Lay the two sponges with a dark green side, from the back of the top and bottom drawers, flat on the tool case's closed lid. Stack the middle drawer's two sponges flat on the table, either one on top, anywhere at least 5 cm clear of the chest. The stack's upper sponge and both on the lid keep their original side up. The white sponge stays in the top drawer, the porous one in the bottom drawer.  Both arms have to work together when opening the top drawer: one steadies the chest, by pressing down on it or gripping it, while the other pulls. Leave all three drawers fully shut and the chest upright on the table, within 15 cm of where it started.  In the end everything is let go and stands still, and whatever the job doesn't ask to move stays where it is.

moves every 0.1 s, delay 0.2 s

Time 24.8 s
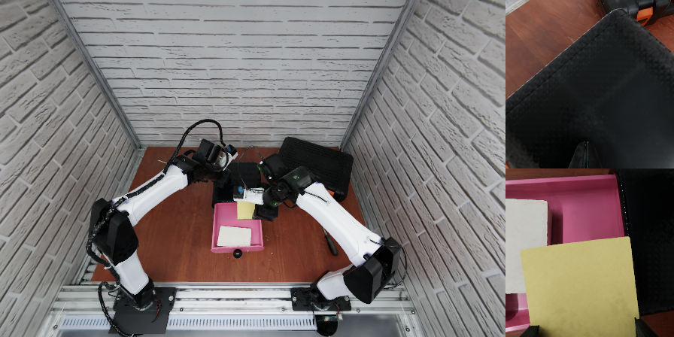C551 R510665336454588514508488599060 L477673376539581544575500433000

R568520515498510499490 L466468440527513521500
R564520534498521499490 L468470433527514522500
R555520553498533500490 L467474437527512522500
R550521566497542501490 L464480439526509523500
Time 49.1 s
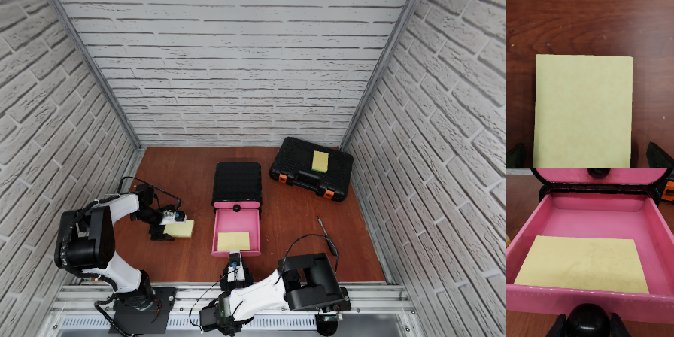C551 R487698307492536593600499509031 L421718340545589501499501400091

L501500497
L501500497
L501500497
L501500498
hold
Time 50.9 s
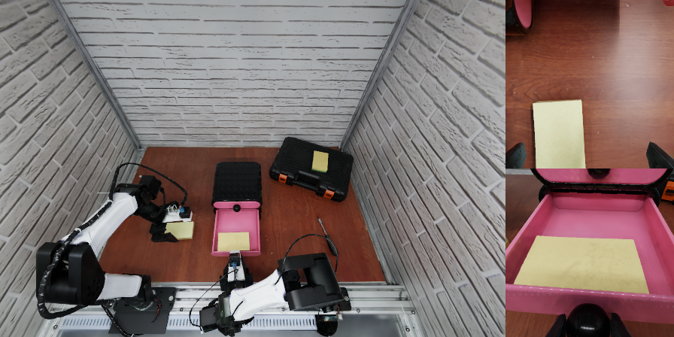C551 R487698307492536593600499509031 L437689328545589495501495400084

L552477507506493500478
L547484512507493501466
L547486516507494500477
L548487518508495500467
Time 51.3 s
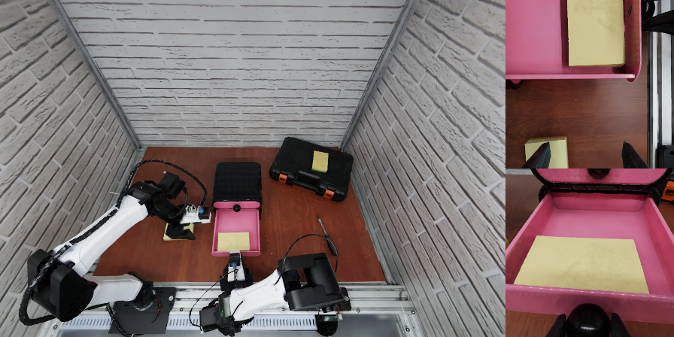C551 R487698307492536593600499509031 L455683323545589494500493400043

L548487518508494499478
L540488515508497499479
L533488512508500498490
L521489512508500498500
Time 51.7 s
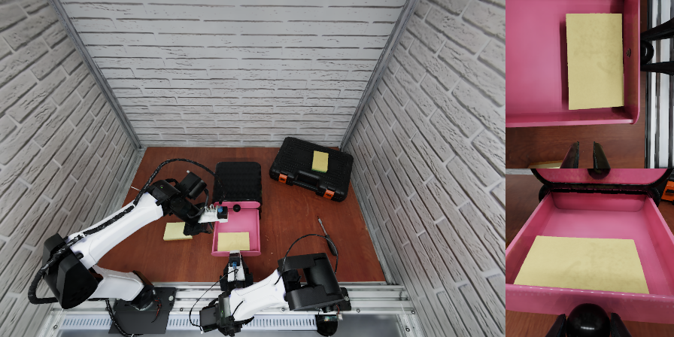C551 R487698307492536593600499509031 L468682323543590493500492400000

L513489512508499497500
L509489513508499497500
L508489513508499497500
L508489513508499497500
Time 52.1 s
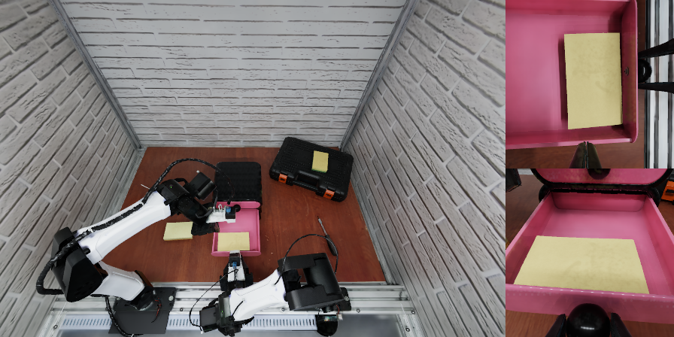C551 R487698307492536593600499509031 L471682323543590492499492400000

L509489513508499497500
L508491511507499498500
L505494507505499498500
L503497504503500499500
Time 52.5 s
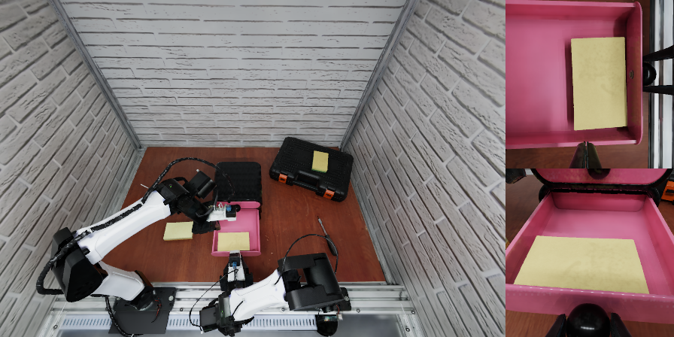C551 R487698307492536593600499509031 L473680326544590497500496400000

L500499502
hold
hold
hold
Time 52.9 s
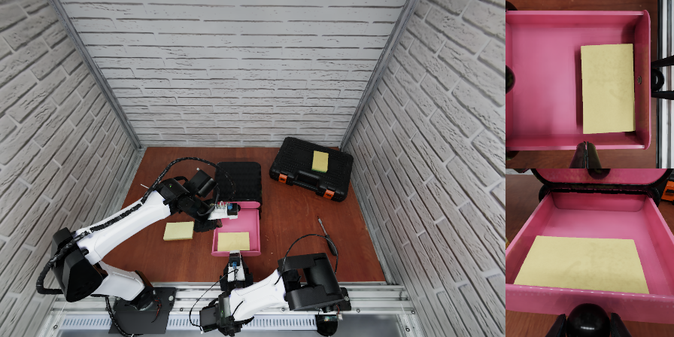C551 R487698307492536593600499509031 L473679327545589499500499400000

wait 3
L513503500501497502500
L527507501501494504500
L546513498501494507500
L558519498500494509500
L561525497500495509500
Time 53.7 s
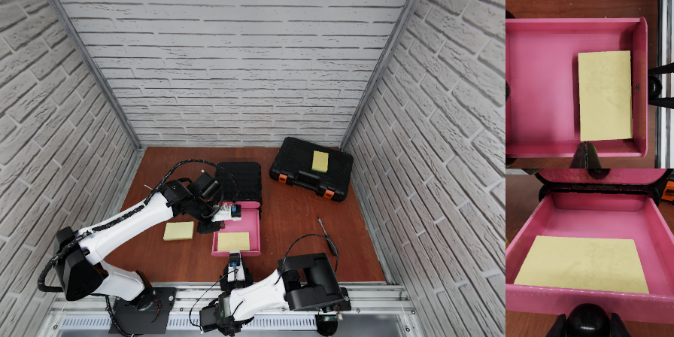C551 R487698307492536593600499509031 L480680325542591500500500400000

L560527497501496507500
L544532501501497503500
L530537505502499499500
L512538505501499499500
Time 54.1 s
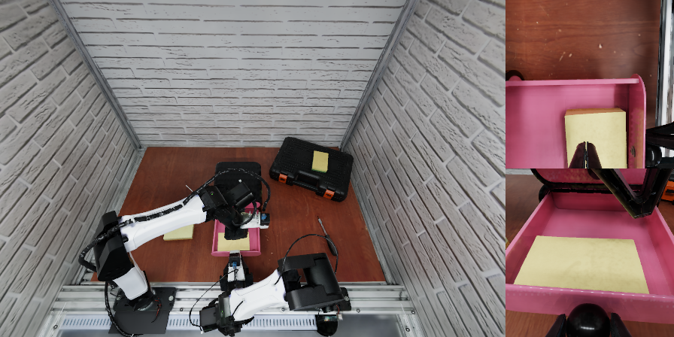C551 R487698307492536593600499509031 L500688322536593500498500400000

L502539503500499501500
L494533504499500503500
L488526507498501504500
L484519514498501504500
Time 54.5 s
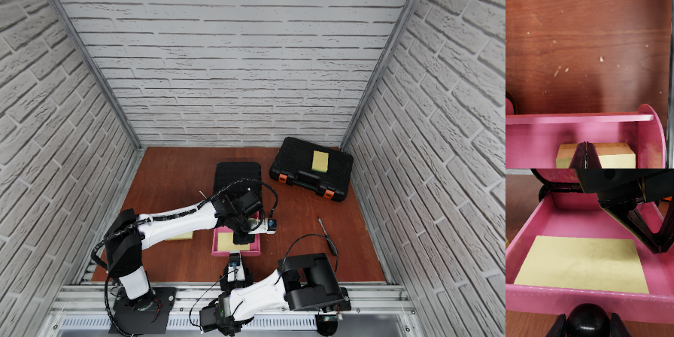C551 R487698307492536593600499509031 L502696322536593500498501400000

L480516519498500504500
L483509513496500505500
L486503504495500506500
L490496497495501505500
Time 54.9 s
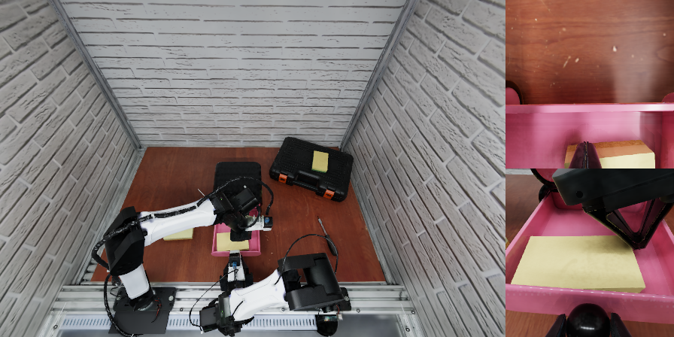C551 R487698307492536593600499509031 L498697328536593502500502400000

L493490497496501504500
L491493496496501502514
L489495495496502501513
L482497492495503500530
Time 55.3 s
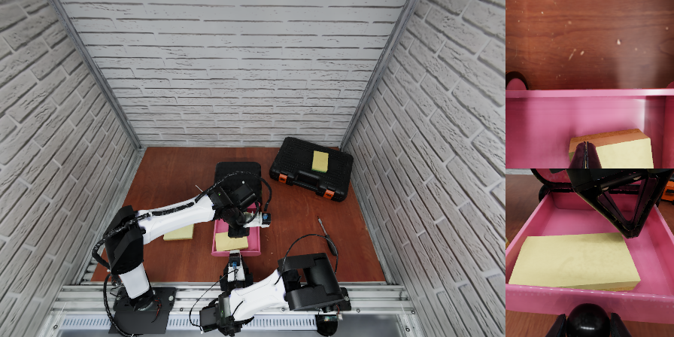C551 R487698307492536593600499509031 L497694328534594501499501400003

L476495490495503500520
L471494487494503500532
L470495487494503500521
L471497486494503501530
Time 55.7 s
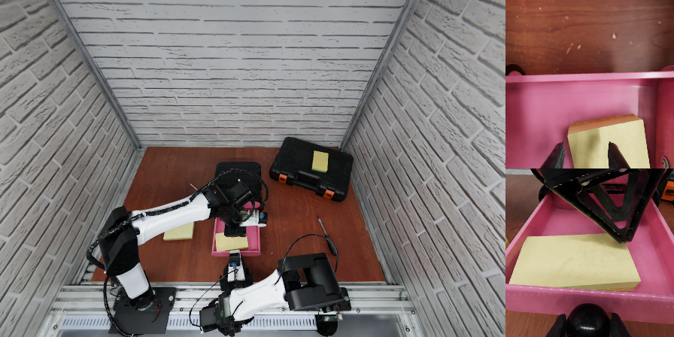C551 R487698307492536593600499509031 L492692327535594498497499400042

L472498486494503501519
L478499489495502501518
L482500493496501501508
L488502494496500501500
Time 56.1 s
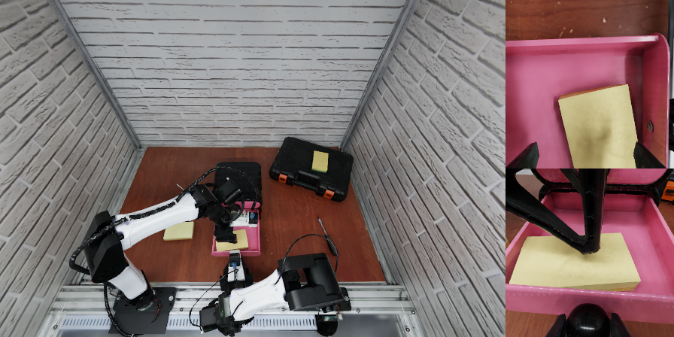C551 R487698307492536593600499509031 L485689325536593496496497400075

L491504494496500502500
L493505494496500502500
L493505494496500501500
L494505494496500501500
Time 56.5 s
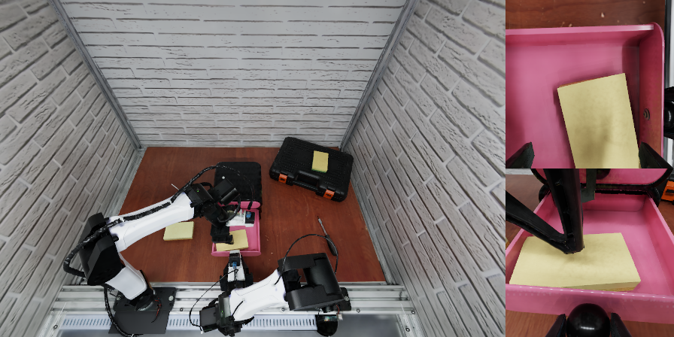C551 R487698307492536593600499509031 L484689325536593496496497400079

L494505494497501501500
L495503496
L496501497
L498500498
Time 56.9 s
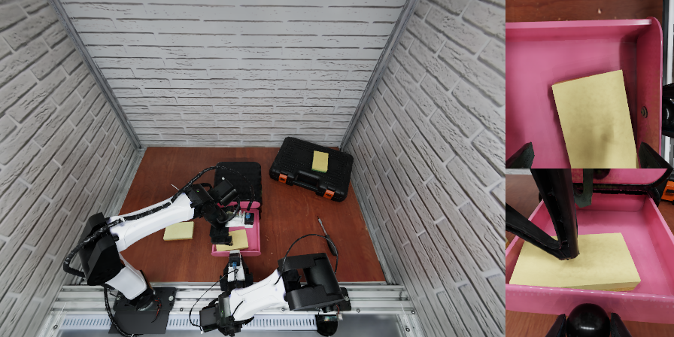C551 R487698307492536593600499509031 L483690324535594494496495400079

hold
hold
hold
hold
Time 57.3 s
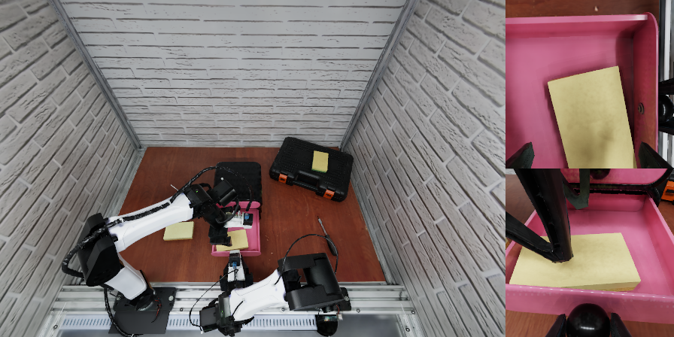C551 R487698307492536593600499509031 L482690323535593493496494400079

L503503501498494499500
L507506501497489499500
L509511500496485498492
L511513500496484498492
L509515500498490498500
L509514500500496498500
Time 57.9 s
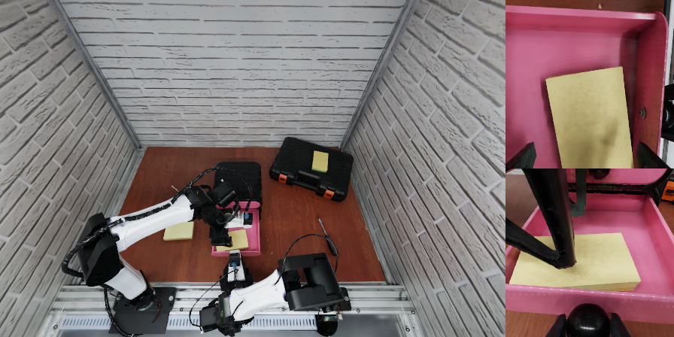C551 R487698307492536593600499509031 L482693323535593493506490401072

L509513502
L509513502
L507512501
L505513499500500500500
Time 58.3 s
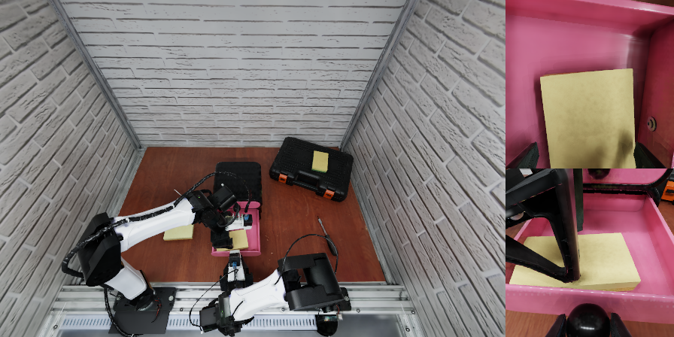C551 R487698307492536593600499509031 L482697323536593493509489401072

L505509499
L505506500
L505505500
L505505500
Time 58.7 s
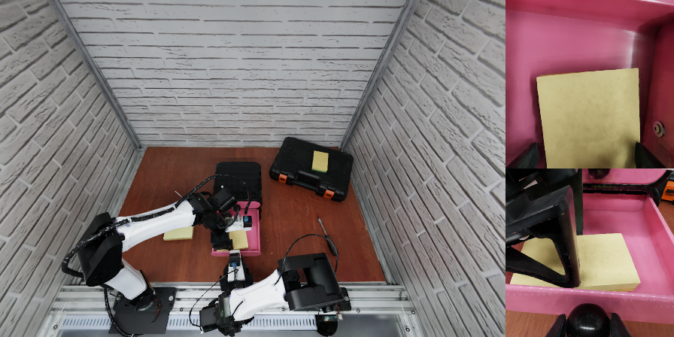C551 R487698307492536593600499509031 L482699322536593493509489401072

L505505500
L505505500
L505505500
L503505500
L502503500
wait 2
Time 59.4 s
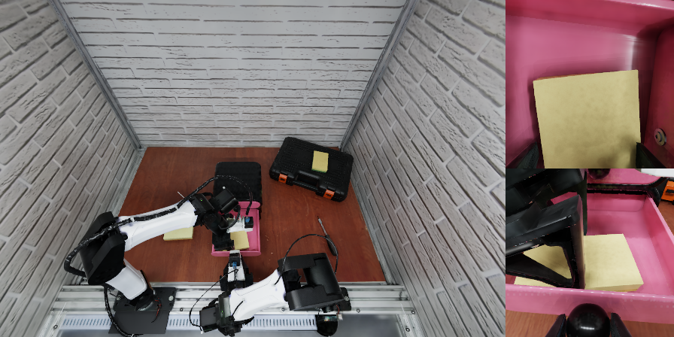C551 R487698307492536593600499509031 L483700322536593493509489401072

hold
hold
hold
L499501500500500501475
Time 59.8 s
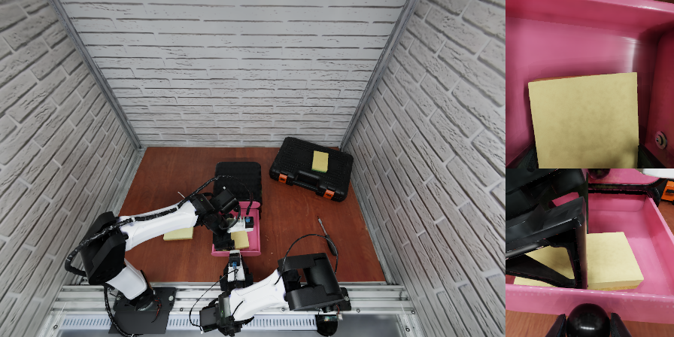C551 R487698307492536593600499509031 L483700322536593493509489401072

L499501500500500500475
L499500500500500500486
L499500500500500500488
L499500500500500500488
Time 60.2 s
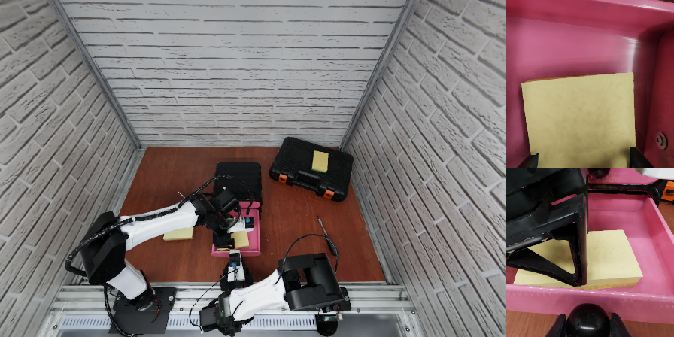C551 R487698307492536593600499509031 L483700322536593493509489401059

L499500500500500500488
L498497502499501501490
L496494504
L496488503498500502490
L496480503
L497475502
L497473499
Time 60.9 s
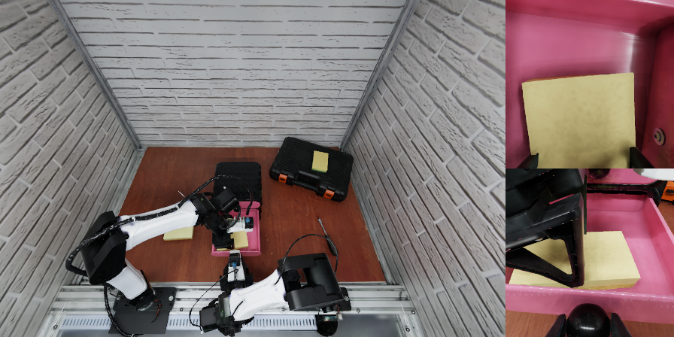C551 R487698307492536593600499509031 L483699322534594492509488401059

L496473498
L497471498
L489468496500502500490
L481466494499504500490
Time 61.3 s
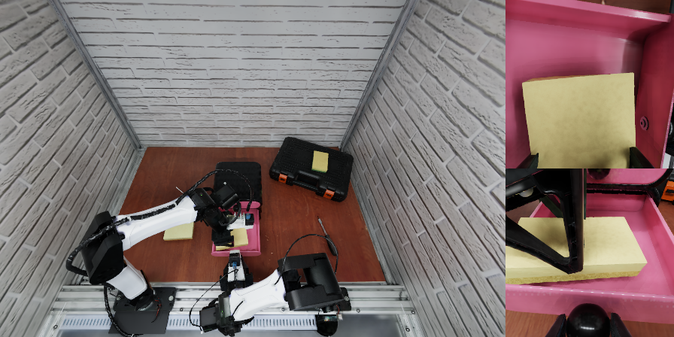C551 R487698307492536593600499509031 L483694322533594491509487401059

L476464499501502498490
L474463506503499496490
L483471505503499495490
L491479502502500496490
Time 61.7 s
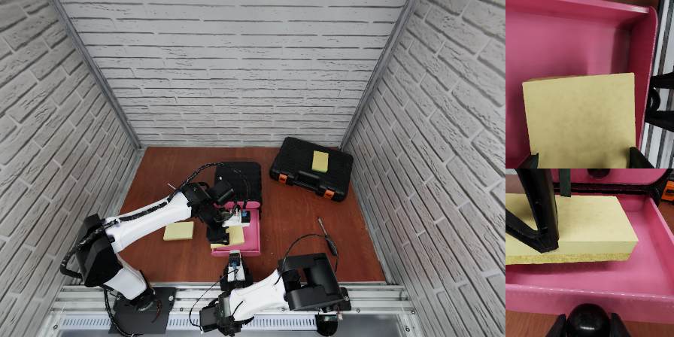C551 R487698307492536593600499509031 L477686322532594491510487401059

L498486499501502497490
L499488500501502497490
L500488500501501497490
L500488501501501497490
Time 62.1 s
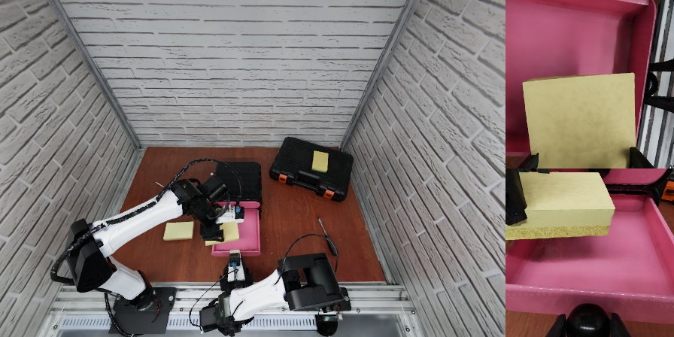C551 R487698307492536593600499509031 L475684323533594492510488401059

L500489501501501497490
L500491501
L500495499
hold
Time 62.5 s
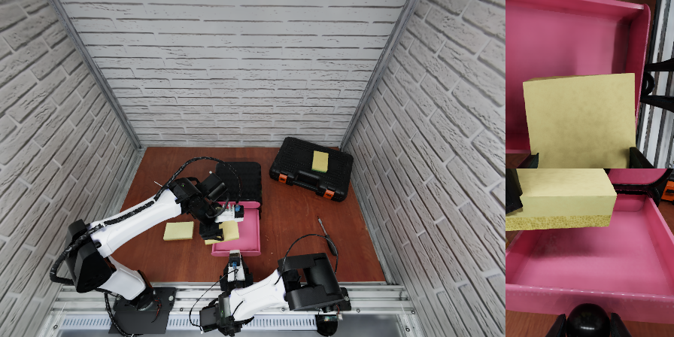C551 R487698307492536593600499509031 L475682323535593493509489401059

hold
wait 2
L482503499500503500490
R501500500 L464504499500507500490
R499500500 L439507499499508500490
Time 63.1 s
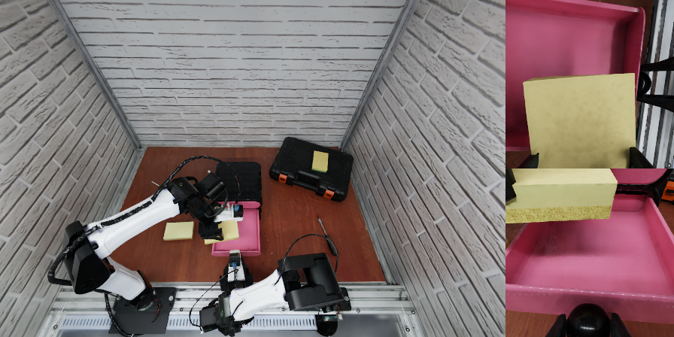C551 R487698307492536593600499509031 L475681323536593493508489401059

R497500499 L424511497499509501490
R489499513500497501490 L420515498499510501490
R481497526501495501490 L421517499499512501490
R479494546501493501490 L428523508500514501490
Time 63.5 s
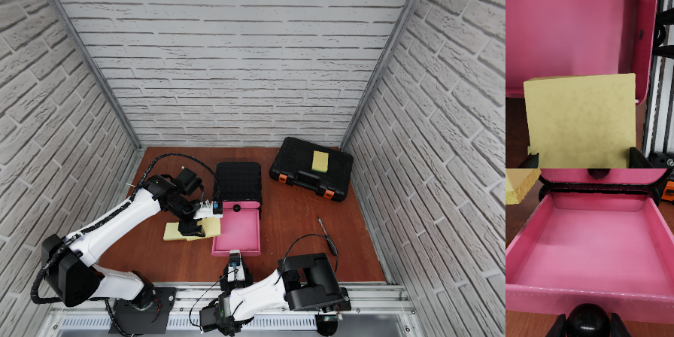C551 R487698308492536593600499509031 L452681326537593494508491401059

R475490556501492502490 L433529515501515501490
R478490562502491502490 L440536520500518501490
R479489563502491502490 L444543524499519502490
R484491559502492501490 L456538519496513501490
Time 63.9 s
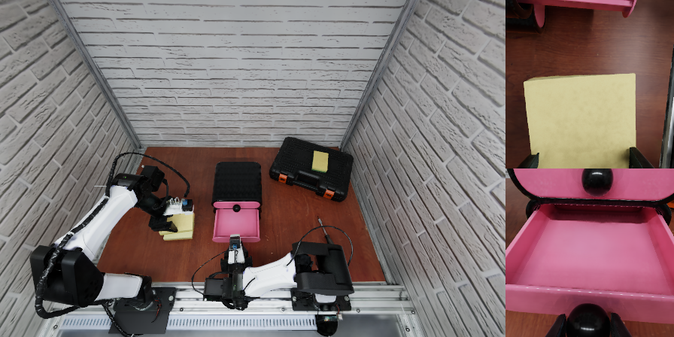C551 R487698325492536593600499508031 L428687334536593496504495400059

R487494555501493501490 L466530515495505501490
R490496543501495500490 L480516508497502501490
R493497533501496500490 L490509503
R494498522501497500490 L496506498497502501490
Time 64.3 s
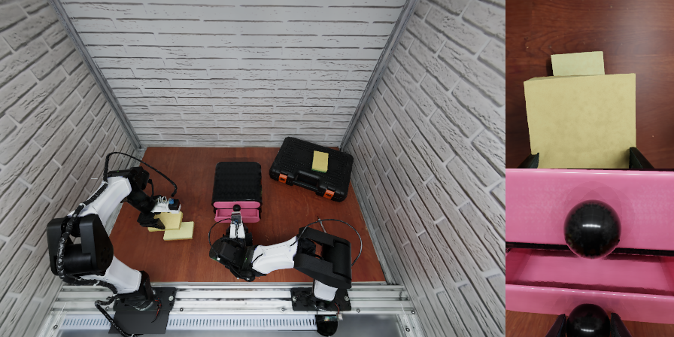C551 R487698342492537593600499509031 L417696340537593491498491400058

R495499517 L498506497497502501490
R496499511501499500490 L498506497496501501490
R497499507 L498506496496501501490
R497499505 L498506496496500501490
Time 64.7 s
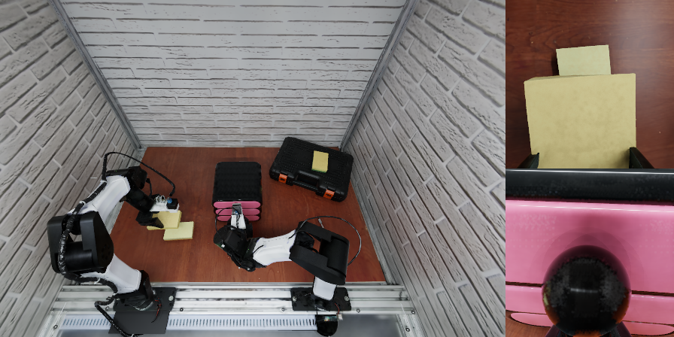C551 R487698349491537592600499510031 L416696341537593491496492400058

R497499505 L498503496
R497499505501500500518 L499502497
R497499505501500500518 L499501497
R497499505501500501513 L500501497
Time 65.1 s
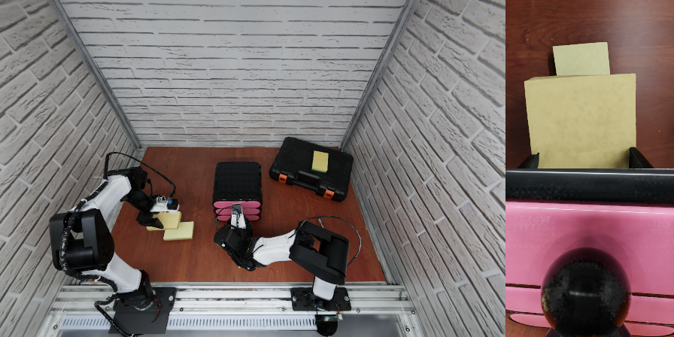C551 R487698349492537592600498510034 L416698340536593489496490401058

R494493502502500503500 L500500497
R493491502502500504500 L500500498
R494491502502500505500
R495492502502500504500
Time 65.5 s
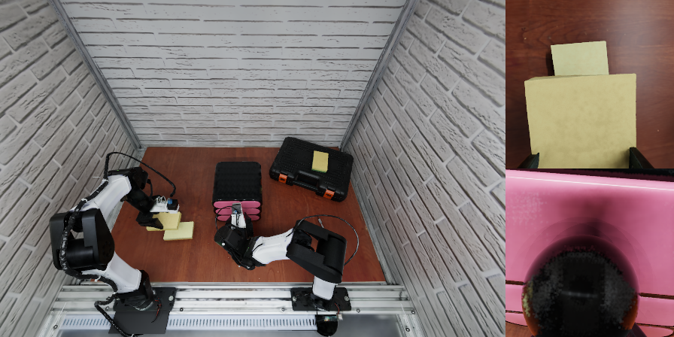C551 R488700350493538592599495510047 L416698340536593488496489401058

R497494501502501504500
R502497490501503502500
R507499480501504501500
R515504466500506493500
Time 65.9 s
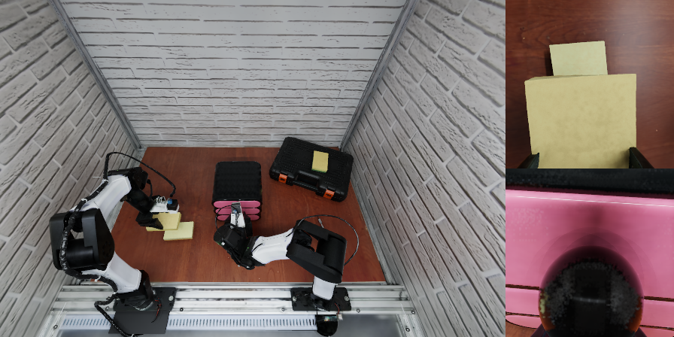C551 R487699350492537592600498510047 L415698340536593488496489401058

R523509455499507484500
R532515458498510467500
R539519466497512453500
R525523481498510459500
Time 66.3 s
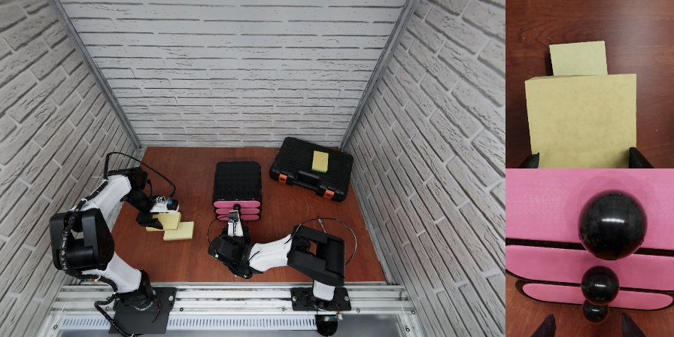C551 R485700338495539592599492509047 L415698340536593488496489401058

R513527487498506467500
R513517491500503477500
R515505494501501485500
R519498497502501488500
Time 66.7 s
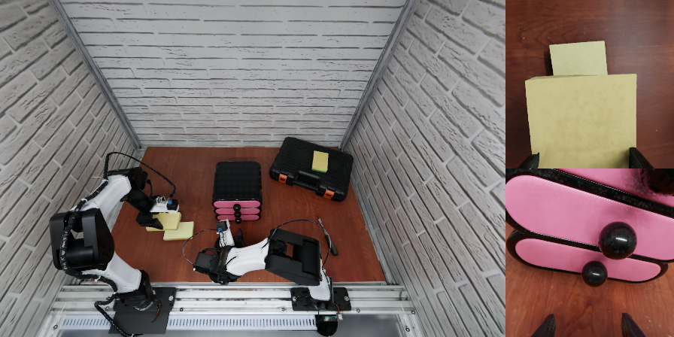C551 R483708334511542590595468504047 L415698340536593488496489401058

R518497498503501490500
R517496498503501491500
R516496498503501491500
R514497498502501492500
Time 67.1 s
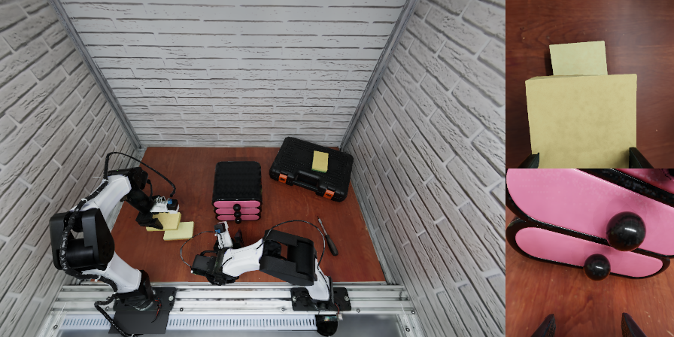C551 R484708334512542590594465503047 L415698340536593488496489401058

R511499498501500493500
R508500498501500495500
R505501499500500497500
R503501499
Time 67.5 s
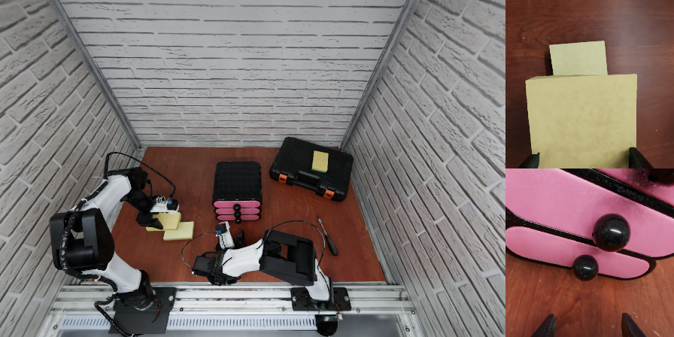C551 R487707334515539591592460502047 L415698340536593488496489401058

hold
hold
hold
hold
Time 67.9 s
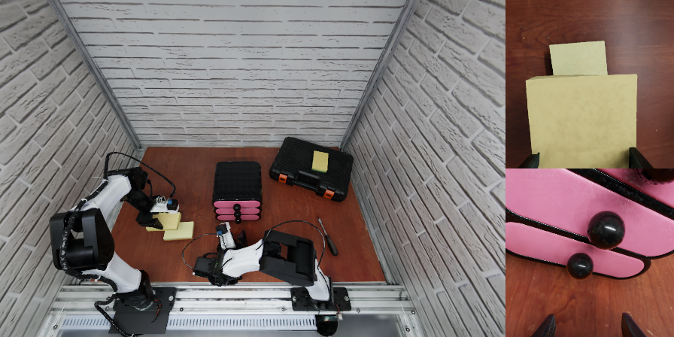C551 R488707334516539591591458502047 L415698340536593488496489401058

hold
L509507505502496500490
L517514511504491500490
L527525512505490500490
L535529514507491499490
L527529511507495499490
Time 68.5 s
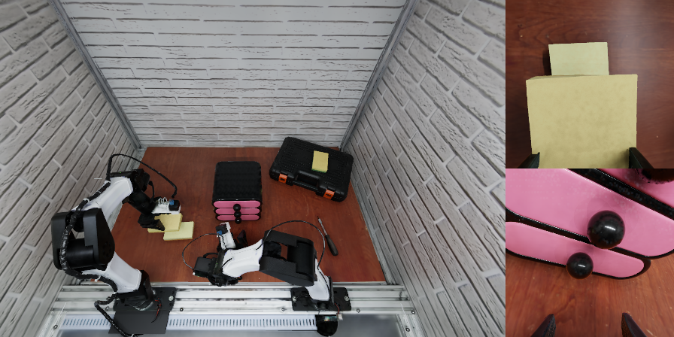C551 R488707334516539591591458502047 L418703339535593488501487401058

L516527510507499499490
L508518509505500498490
L505514505503500498490
L505507503
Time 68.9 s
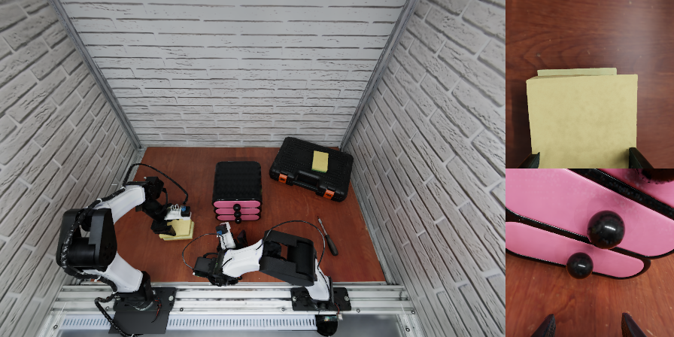C551 R488707334516539591591458502047 L424712338535593490503488401058

L505502501501500498490
L505500503
L505499503
L505499503502500499535
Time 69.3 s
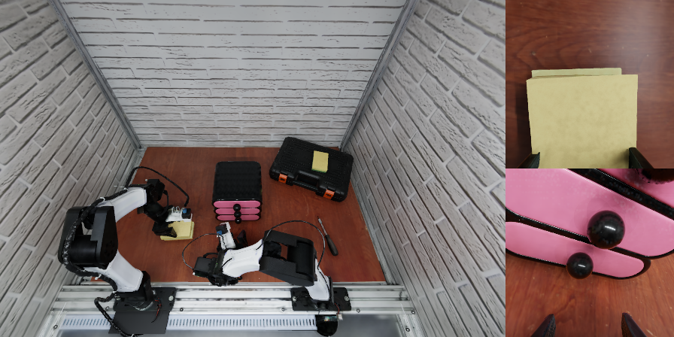C551 R488707334516539591591458502047 L424714338535593490503488401058

L505499503502500499535
L504499503502500499522
L504499503
L503499503
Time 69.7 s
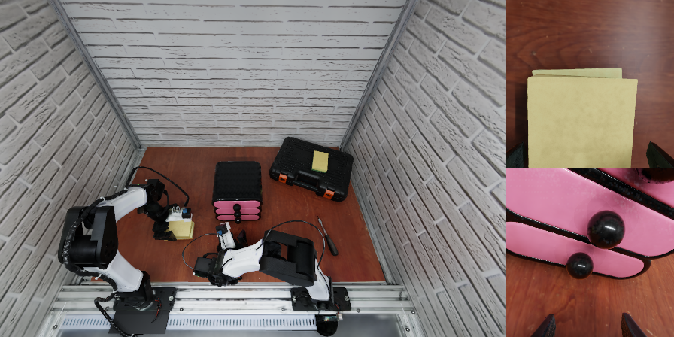C551 R488707334516539591591458502047 L424714338535593490504488401091

L503499502
L502499501
hold
hold
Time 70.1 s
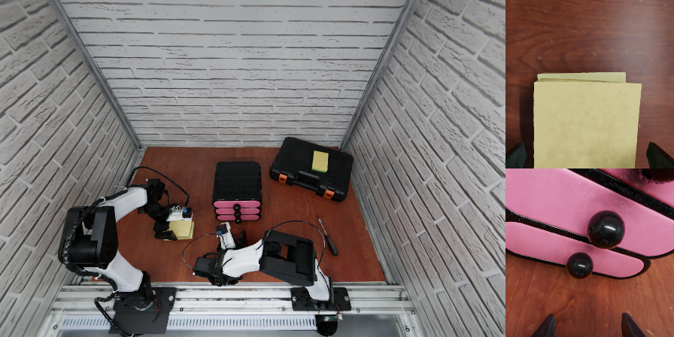C551 R488707334516539591591458502047 L425714339536593491504489401091

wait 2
L499493496498501500500
L499488492497501500500
L500475491496500499500
L500462492496499499500
L506449505499489496487
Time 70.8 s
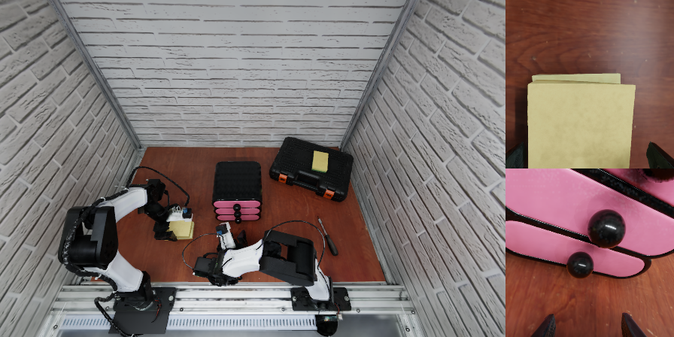C551 R488707333516539590591458502047 L425713337536593488504486401091

L512442514501479494487
L517442525505469490471
L519445534508463488478
L519448537509460487468
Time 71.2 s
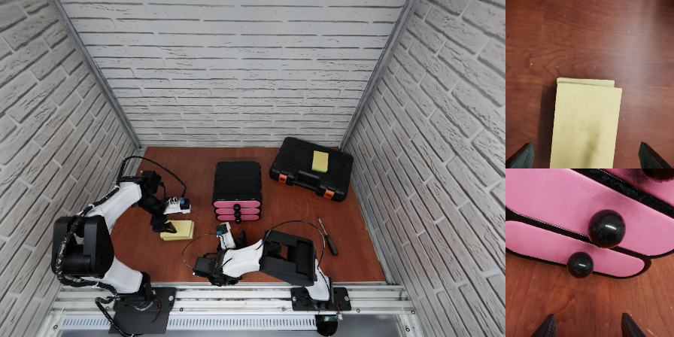C551 R488707333516539590591458502047 L428697342541591499518491402069

L518449541510458488479
L518447545512457488467
L518444548514456488478
L527447553514460490479
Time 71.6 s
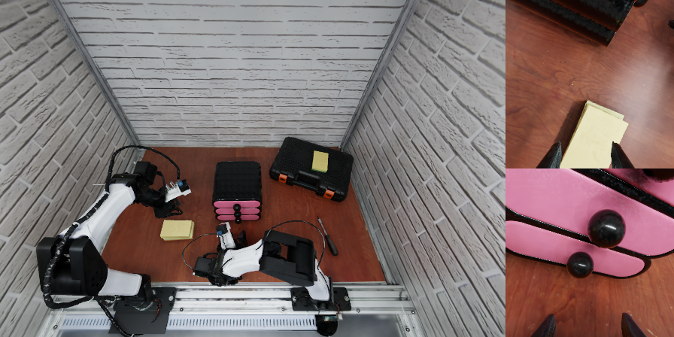C551 R488707333516539590591458502047 L434683349547586522551494414026

L535449558514464492490
L548461558511476496491
L554474556508486499500
L557486555505491502500
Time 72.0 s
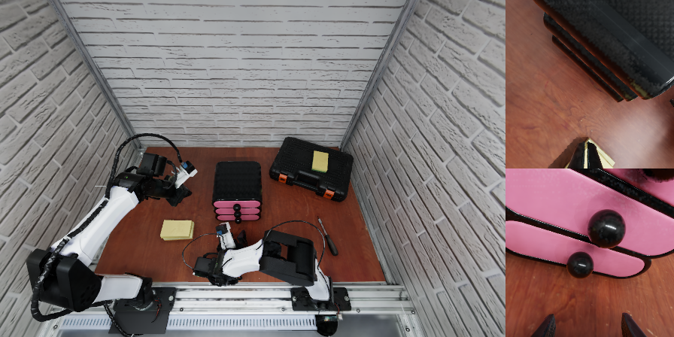C551 R488707333516539590591458502047 L448670360545579542572496431000

L557490552504493503500
L554490550506494501500
R501500500 L551491548508495500500
R499500500 L534500537508495500500
